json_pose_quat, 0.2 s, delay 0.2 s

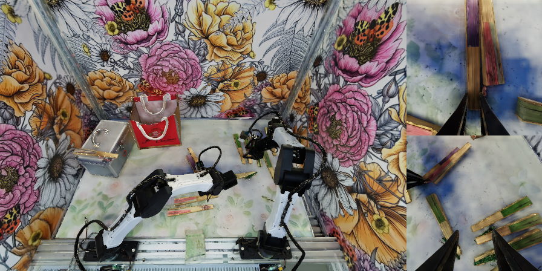R 416 -284 98, 20 58 -79, 94 -34 -1, 57. L 285 -64 14, 51 23 -83, 42 -91 0, 19. Camera -134 -59 878, 65 -1 -76, -1 -100 0
{"right": {"position": [0.416, -0.284, 0.098], "rotation": [0.189, -0.777, -0.541, -0.262], "gripper": 0.057}, "left": {"position": [0.285, -0.064, 0.014], "rotation": [0.061, -0.935, -0.204, -0.284], "gripper": 0.019}}

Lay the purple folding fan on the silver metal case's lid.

{"right": {"rotation": [0.189, -0.776, -0.541, -0.263], "gripper": 0.058}, "left": {"position": [0.270, -0.024, 0.067], "rotation": [0.065, -0.938, -0.191, -0.281], "gripper": 0.014}}
